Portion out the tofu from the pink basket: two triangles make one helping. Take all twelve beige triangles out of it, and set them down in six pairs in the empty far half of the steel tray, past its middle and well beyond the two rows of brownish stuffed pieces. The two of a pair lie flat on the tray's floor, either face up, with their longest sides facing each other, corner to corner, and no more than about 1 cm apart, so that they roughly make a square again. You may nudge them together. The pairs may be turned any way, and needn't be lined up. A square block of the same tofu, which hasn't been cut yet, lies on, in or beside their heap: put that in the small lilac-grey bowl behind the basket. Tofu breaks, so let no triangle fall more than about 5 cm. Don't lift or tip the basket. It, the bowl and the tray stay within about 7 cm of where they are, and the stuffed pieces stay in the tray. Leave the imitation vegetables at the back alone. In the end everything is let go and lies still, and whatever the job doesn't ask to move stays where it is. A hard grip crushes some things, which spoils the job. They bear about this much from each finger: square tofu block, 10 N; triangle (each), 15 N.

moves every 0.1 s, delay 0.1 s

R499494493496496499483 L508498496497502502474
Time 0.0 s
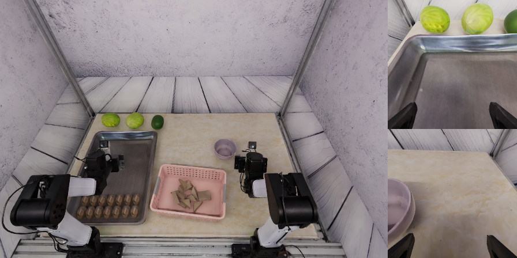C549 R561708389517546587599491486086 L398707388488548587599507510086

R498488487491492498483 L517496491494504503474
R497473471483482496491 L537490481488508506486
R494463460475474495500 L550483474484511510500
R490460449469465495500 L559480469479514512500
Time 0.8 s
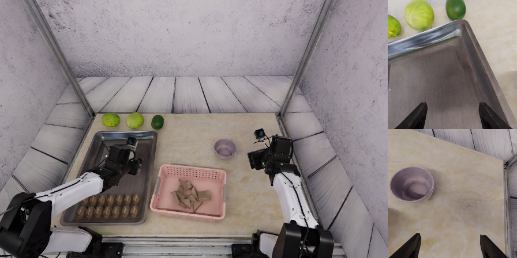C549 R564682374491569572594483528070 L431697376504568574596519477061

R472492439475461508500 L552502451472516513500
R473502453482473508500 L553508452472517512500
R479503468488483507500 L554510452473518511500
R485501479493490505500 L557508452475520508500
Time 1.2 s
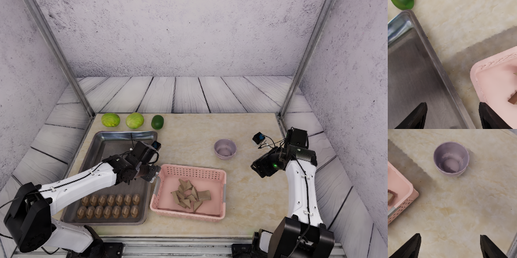C549 R560679361470582549581494559070 L453695364510584554585521452061

R490497488496494504500 L560506453476521505500
R493496493498496504500 L560503455477522503500
R494495495499497504500 L560502456478522502500
R495496497499498503500 L546500463482518501500
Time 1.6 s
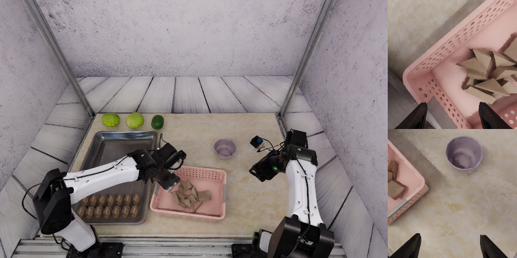C549 R558680357465583544577498564070 L477696350518594529568510427061

R496497498 L533500470485515501500
R498499499 L514500480489509502500
L504500488493505502500
L499500492495502502500
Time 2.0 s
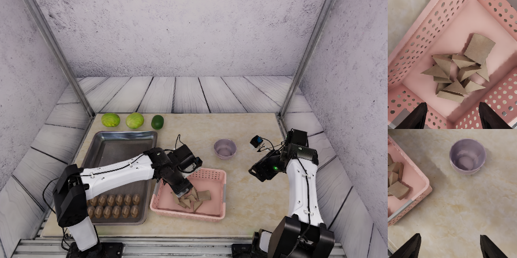C549 R557679357463583543576500565070 L485696344521596518559502419061

L499500495497501502500
L499499496
L500499497
hold
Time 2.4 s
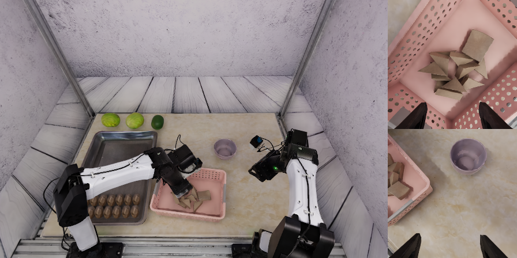C549 R557679356463583543576501565070 L485696343520597516558501419061

hold
hold
hold
hold
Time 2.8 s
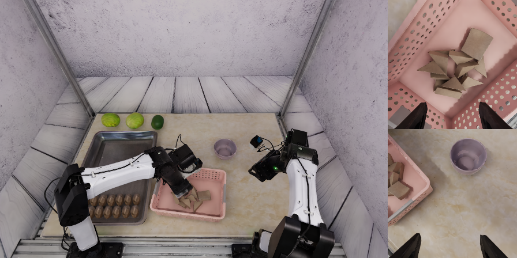C549 R557679356463583543576501565070 L485696343519597515558501419061

hold
hold
L498504502494501499513
L496507504488502498513
L490515506476504497507
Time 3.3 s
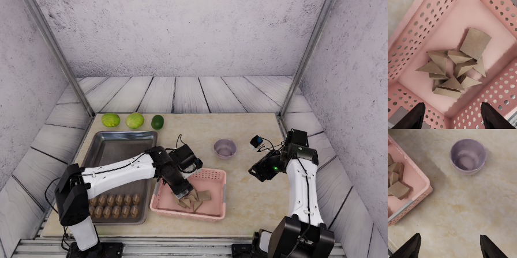C549 R557679357463583543576500565070 L485697342520597512557499418069

L483521509466504497500
L484520503468505497500
L488516494472506497500
L496509482482506497500
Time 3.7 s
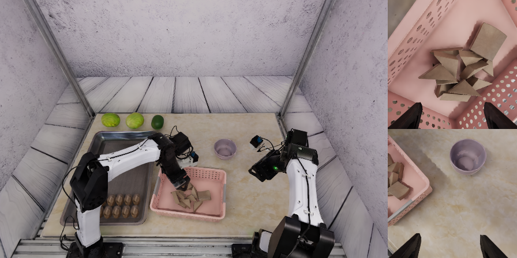C549 R557679357463582543576500565070 L481704350522597487557476422073

L503505479489505497500
L504505482494503498500
L503507485495502499500
L500507488496501500500
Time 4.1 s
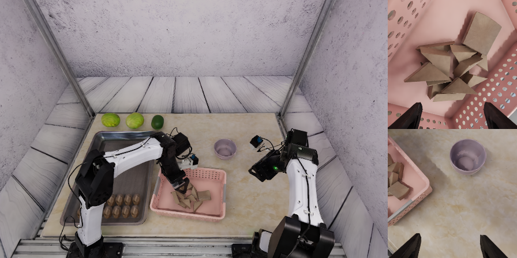C549 R557679357463582543576500565070 L482705346523594476553467422073

L498506491497500500500
L497506493
L497505493
L498504494
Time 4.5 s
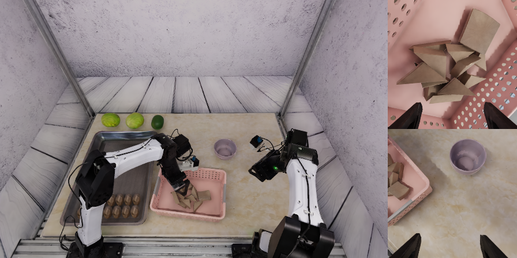C549 R557679357463582543576500565070 L482706346523594475553467422073

L498503494
L498502495
L499500496
L500499498
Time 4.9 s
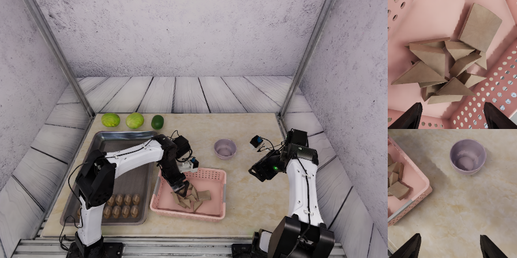C549 R557679357463582543576500565070 L481707344523594474553465422073

hold
L501498500
L501498500
L500498500
L500498500
L500498501
L500498501
L500498501
L500498501
L501500500
L501502499
L503505498
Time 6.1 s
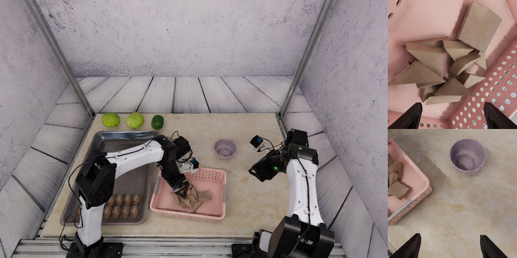C549 R557679357464583543576500565070 L482707344523594473553465423073

L503508496
L504508496
L503509497
L503508498
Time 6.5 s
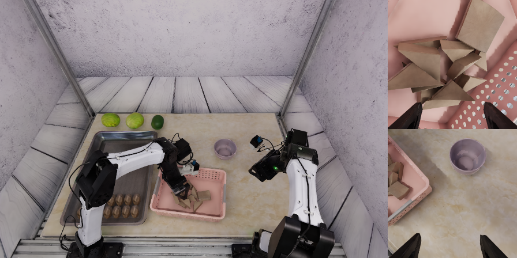C549 R557679357464583543576500565070 L482710342522594473553465423073

L503509498
L502508499
L502507499
L502505500
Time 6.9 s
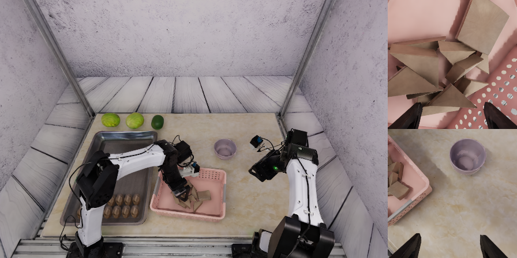C549 R557679357464583543576500565070 L483712342523594473553465423073

L502503500
L501502500
L501502500
L500502499
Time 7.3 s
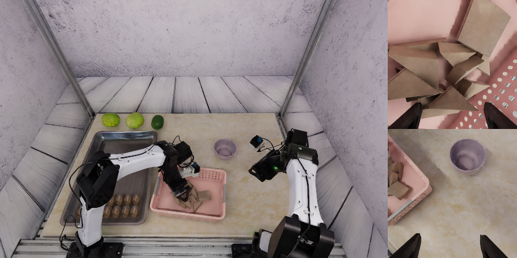C549 R557679357464583543576500565070 L483712342523594474553465423073

L500502499
L500502499
hold
hold
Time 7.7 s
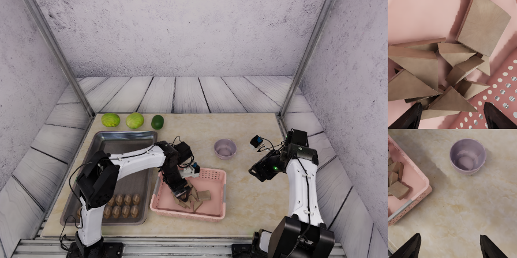C549 R557679357463583543576500565070 L483713342523594474553465422073

hold
L500501500500500500483
L500501500500500500483
L500501500500500500491
hold
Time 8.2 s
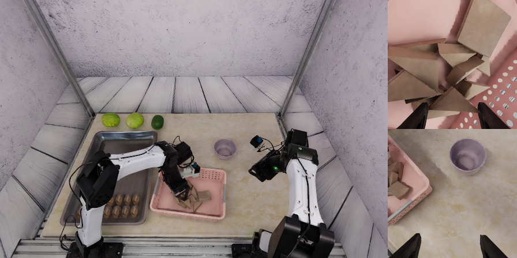C549 R557679357463583543576500565070 L483713342523594474553465422058

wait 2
L500496500
L500493500500500499500
L500480500503500495500
L500468500506500490500
L501464501508500488500
L503464503509500488500
L504478504506500492500
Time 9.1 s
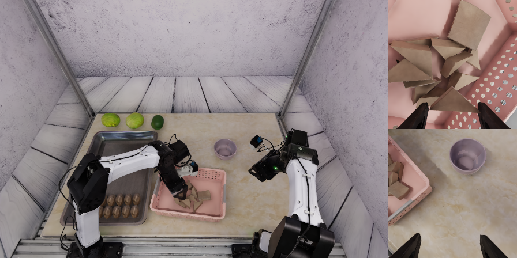C549 R557679357463583543576500565070 L483706340529593478550465421058

L502490504503500495500
L501497503
L500497502
L501496503
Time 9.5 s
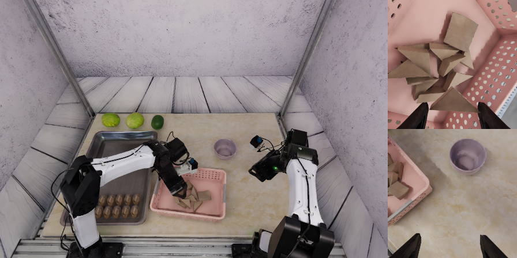C549 R557679357463583543576500565070 L483703340533592480549465420058

L501496504
L501495504
L500496503
L500496502
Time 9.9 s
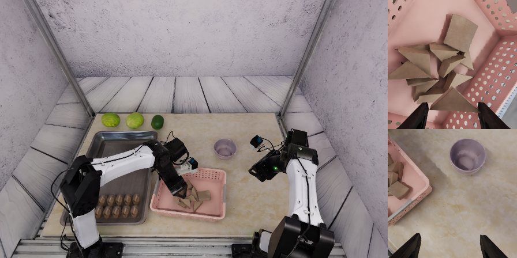C549 R557679357463583543576500565070 L483703341534592480549465420058

L500497501
hold
hold
hold
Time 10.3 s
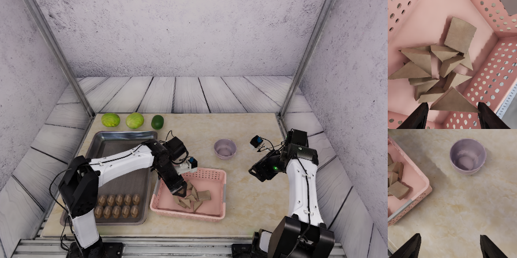C549 R557679357463583543576500565070 L483702341535592481548465420058

hold
L499490501501498502500
L498480501502495504500
L484470511506489507500
L471462520510484510500
L449472533512480513500
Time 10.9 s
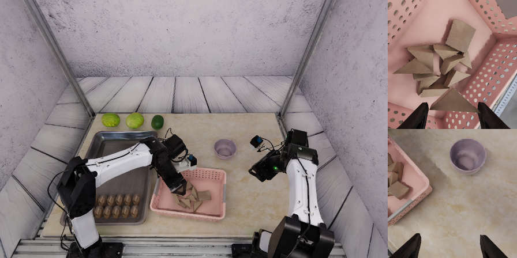C549 R557679357463583543576500565070 L482697342534593485552468421058

L432484544512477515500
L421497549512475516500
L418505548512476516500
L419507545512478515500
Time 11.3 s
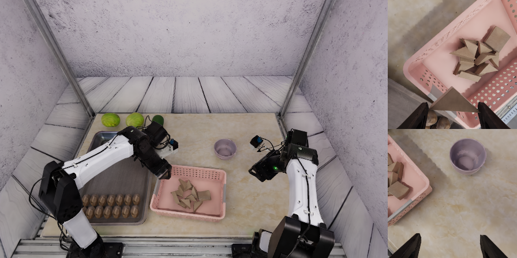C549 R557679357463583543576500565070 L463690356527596504572483432058

L423504548515479513500
L425505551517480512500
L426507552518481511500
L428515553519481509500
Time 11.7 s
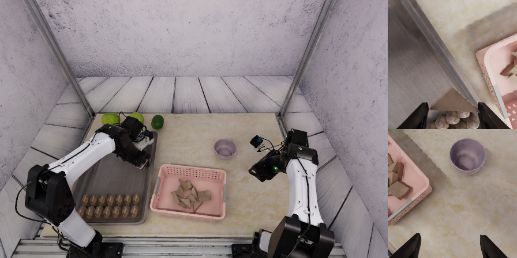C549 R557679357463583543576500565070 L438692369514597520587497451058

L429521554520481508500
L431524555522481507500
L432523558523482507500
L432524562525482506500
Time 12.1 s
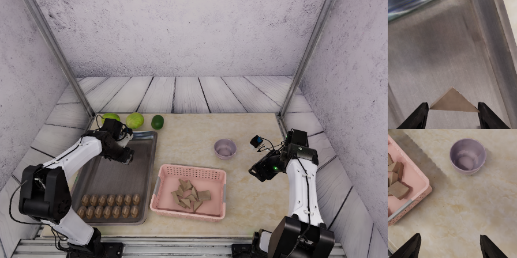C549 R557679357463583543576500565070 L415700381503593536596507472058

L431527564524482505500
L438528556521484504500
L446524549520487504500
L463519535515492504500
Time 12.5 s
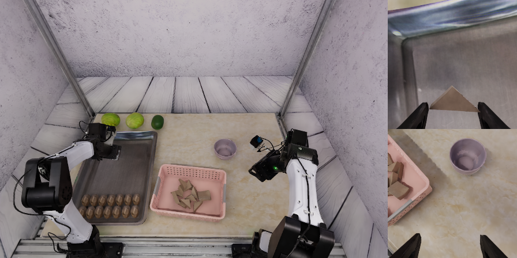C549 R557679357463583543576500565070 L395709395493586551599513492058

L476517525511496503500
L487518517507498503500
L492522511505499503500
L496521508503499502500
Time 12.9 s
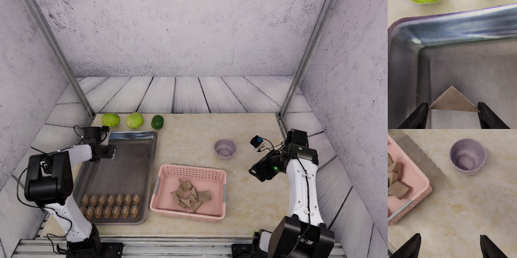C549 R557679357463583543576500565070 L387714401489580559599515498058

L496518507
L496511507
L496508507
L497508505
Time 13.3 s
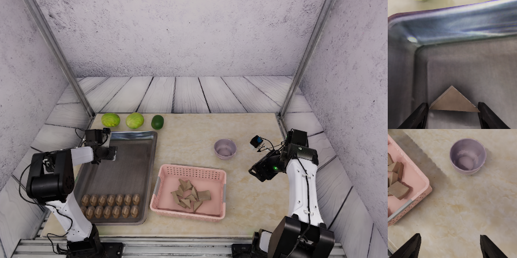C549 R557679357463583543576500565070 L387717402489579560599515498058

L497510504
L497510503
L497510503
L497509502499499501517
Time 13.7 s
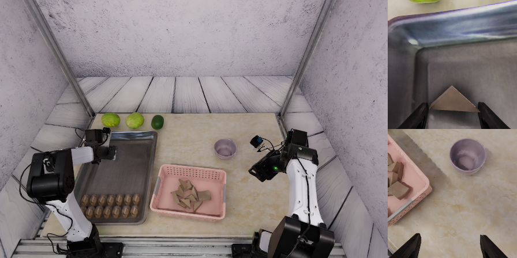C549 R557679357463583543576500565070 L387717402489578561599516498058

L497505501500499501517
L498501501500499501509
hold
hold
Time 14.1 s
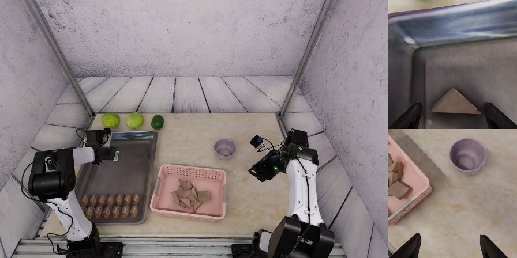C549 R557679357463583543576500565070 L387719403489578561599516498074

hold
hold
hold
hold
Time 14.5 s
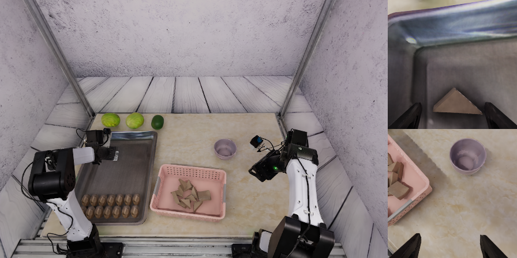C549 R557679357464583543576500565070 L386719403488578561599516499074

hold
R493504499499497496493 L501497499
R486509497497493492493 L501492500
R471520494493484483500 L501481500
R461527493491479476500 L500469501
R455533492488474471500 L500463503
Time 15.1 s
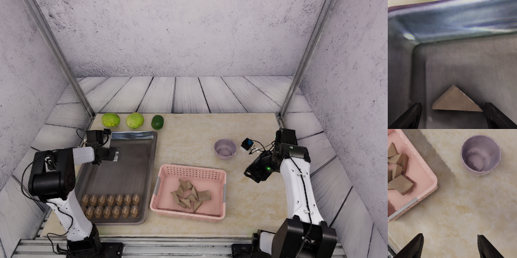C549 R549682355466587535567496575064 L386719402488580559599516499074

R457536492486474468500 L500459503503500500500
R459534493485473469500 L500467502503500500500
R458527496485473470500 L501476501
R458524497484471473500 L501483500
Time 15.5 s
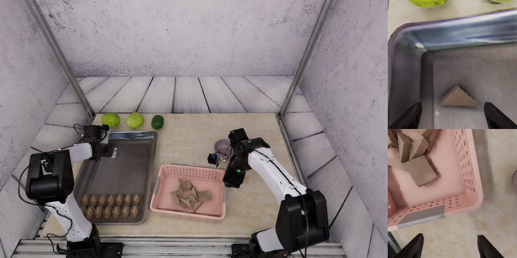C549 R530695351485598508533497594064 L386713403488580559599516499074

R458526495482470475500 L501484501
R464531491479470479500 L500482503504500501500
R468533489477470481500 L500482503504500501500
R480527487481477486500 L500483504504500501500
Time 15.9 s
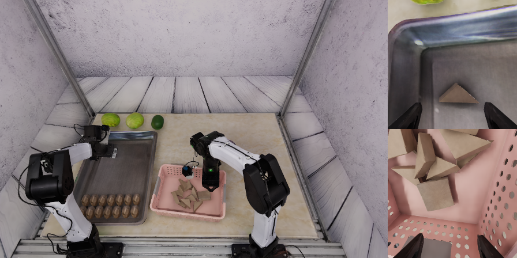C549 R511708351511598485498515599064 L386712402488580558599516499074

R489520486486483490500 L500487504503501500500
R500508486491490494500 L501493503
R502501491495494496500
R503498495497496497500 L501502499
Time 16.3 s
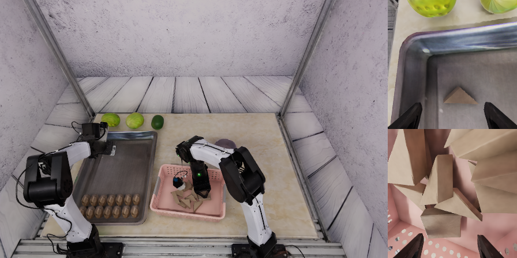C549 R507715348519596478487525596064 L386708403487579561599517499074

R504498495497497497500 L501502499
R505498496497498497500
R505498496497498497500
R505498496497498497500
R505498496497498497500
R504498497497498498500
R503499498498498498500
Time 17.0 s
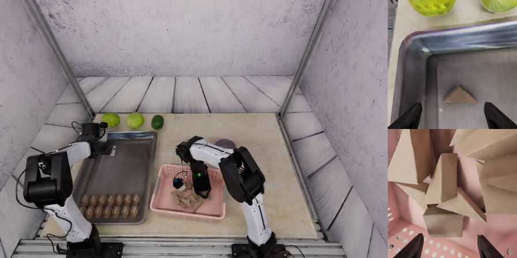C549 R507715347520595476486527595064 L386708403487579560599517499074

R502499500
hold
hold
hold
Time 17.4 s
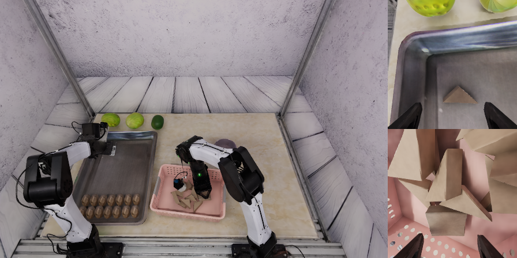C549 R508714347522594475485528595064 L386708403488579560599516499074

hold
R499501500
R498502499
R497503498
R496505496
R495508495
R495511494
R497514494
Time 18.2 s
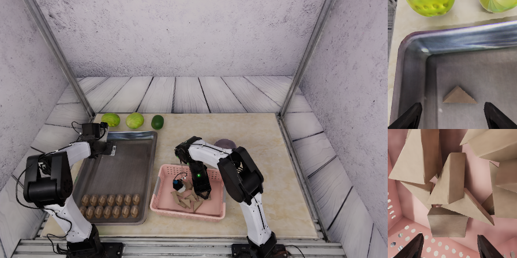C549 R507715346523594476483528595064 L386708403488579560599516499074

R499516494
R499514495500503501500
R499511496501503501500
R498508497501503501500
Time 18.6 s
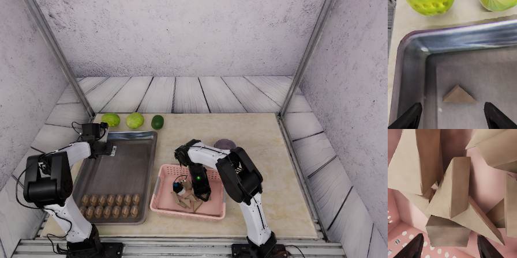C549 R507718345523594475483529594064 L386709403488579560599516499074

R498506497501503501500
R498505497
R498505497
R498504497
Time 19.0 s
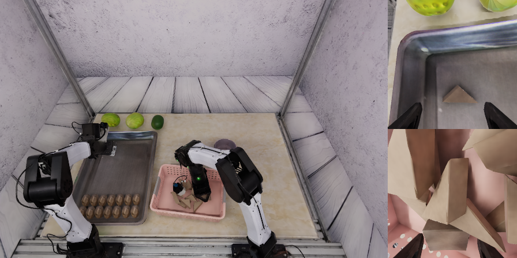C549 R507719345523594476484528595064 L386709403488579560599516499074

R498502498
R498501498
R498500499
R498499499
